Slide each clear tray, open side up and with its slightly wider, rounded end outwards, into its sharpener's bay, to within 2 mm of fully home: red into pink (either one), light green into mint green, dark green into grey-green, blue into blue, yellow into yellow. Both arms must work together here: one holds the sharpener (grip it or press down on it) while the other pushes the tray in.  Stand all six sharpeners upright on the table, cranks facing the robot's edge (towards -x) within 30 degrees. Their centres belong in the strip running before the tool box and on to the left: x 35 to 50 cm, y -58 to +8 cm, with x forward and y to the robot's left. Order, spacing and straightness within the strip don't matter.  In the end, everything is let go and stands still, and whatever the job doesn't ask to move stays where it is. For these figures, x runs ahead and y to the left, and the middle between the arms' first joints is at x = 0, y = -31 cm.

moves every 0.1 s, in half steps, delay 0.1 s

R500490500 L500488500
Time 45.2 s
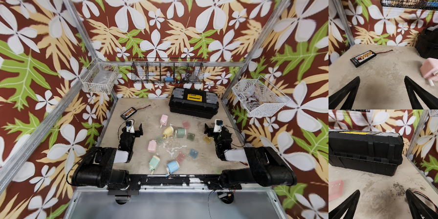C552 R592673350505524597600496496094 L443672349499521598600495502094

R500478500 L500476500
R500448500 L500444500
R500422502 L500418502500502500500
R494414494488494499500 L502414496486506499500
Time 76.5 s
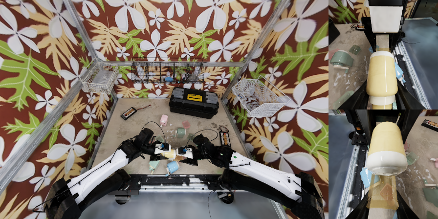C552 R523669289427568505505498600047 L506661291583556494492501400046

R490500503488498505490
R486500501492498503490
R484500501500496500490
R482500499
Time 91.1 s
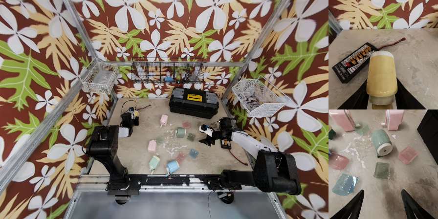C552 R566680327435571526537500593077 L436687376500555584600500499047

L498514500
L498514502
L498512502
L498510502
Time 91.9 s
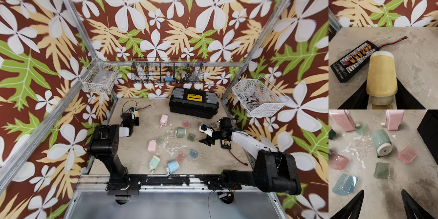C552 R566680327435571526537500593077 L436689376499556583600500501047

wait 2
L500504498
L500504498
L500504498
L500504498
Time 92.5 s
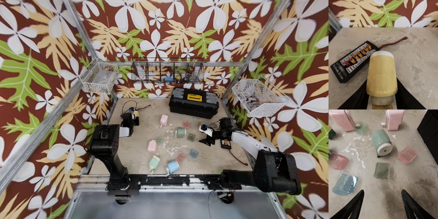C552 R566680327435571526537500593077 L436688376499555583600500501047

L500504496498500500533
L500504496498500500533
L500504496498500500529
L500504496
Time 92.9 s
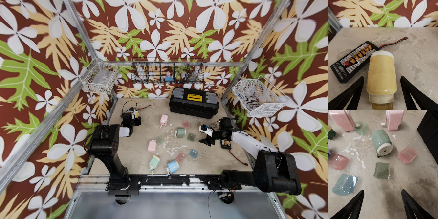C552 R566680327435571526537500593077 L436688376499555583600500501078

L500504496
L500502498
L500502498
L500502498
hold
L500492498
L500478498
L500444498
L500406502
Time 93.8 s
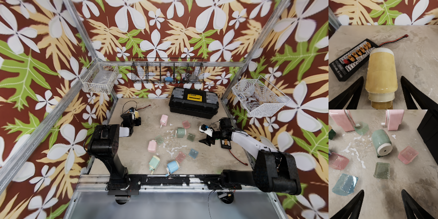C552 R566680327435571526537500593077 L436690375499559581600500501078

L500374506506500498500
L500372504
L509410493500512500507
L517446483494522500507
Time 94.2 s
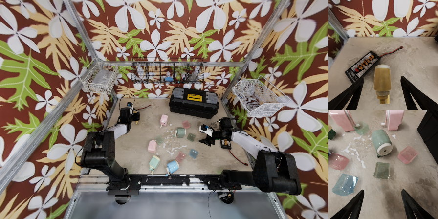C552 R566680327435571526537500593077 L436671378499553585600500501080

L534480472492536499500
L550490471494548500500
L567488467500556500500
L581486462504560500500
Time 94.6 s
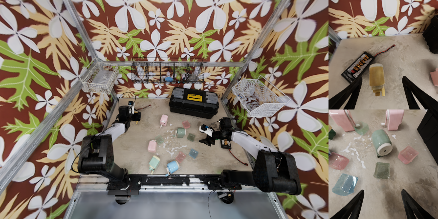C552 R566680327435571526537500593077 L441670375512557581599499486085

L567486467504546500500
L571490463504542500500
L581494460502542500500
L583496456502542500500
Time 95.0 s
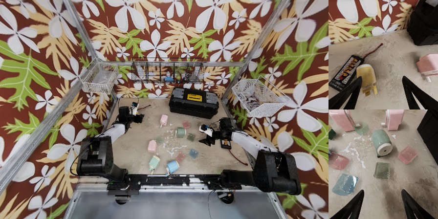C552 R566680327435571526537500593077 L450669371528557577594499467085

L587494454504542500500
L586494452504542498500
L583494454504542498500
L585494454504542498500
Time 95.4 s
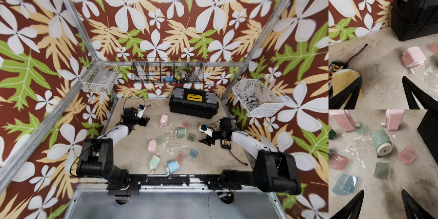C552 R566680327435571526537500593077 L465671365544558569585499447085

L586496452504544498500
L584496452502542498500
L584498450502542498500
L586500450502542498500
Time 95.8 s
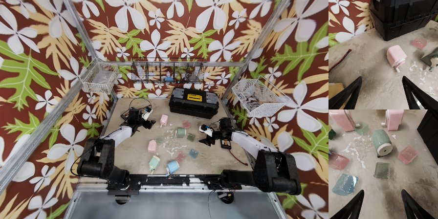C552 R566680327435571526537500593077 L476671361555557561575500434085

L582500452502542498500
L582504452500542498500
L581508454500542500500
L579506457500540500500
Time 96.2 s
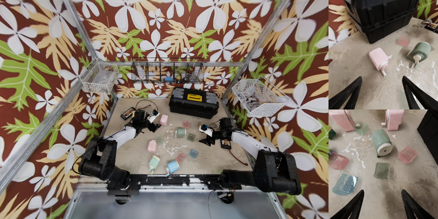C552 R566680327435571526537500593077 L489672354565557550561500421085

L583500460500542498500
L583496460502544496500
L575498463502540496500
L567500463500542498500
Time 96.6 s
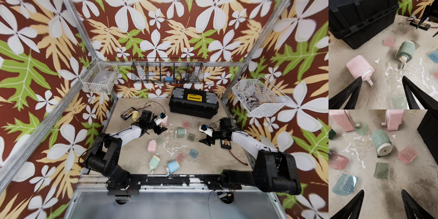C552 R566680327435571526537500593077 L502673348573558537545500411085

L559498466500540498500
L550496471500538498500
L540496471500532496500
L532498472498530496500
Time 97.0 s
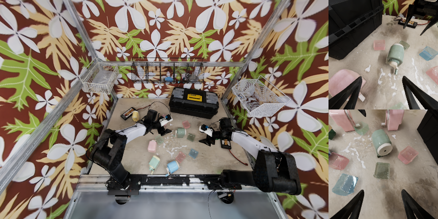C552 R566680327435571526537500593077 L511674345578558523528501404085

L528498474498530498500
L526496478498530498500
L524496478498530496500
L522498475496528496500
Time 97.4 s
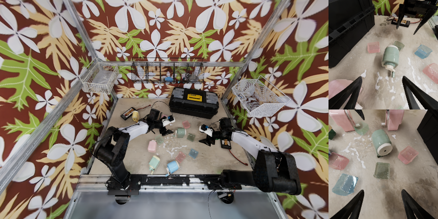C552 R566680327435571526537500593077 L514674344580558516519501402085

L520500473496530496500
L522498473496532496500
L516496477496526496500
L510494479496520496500
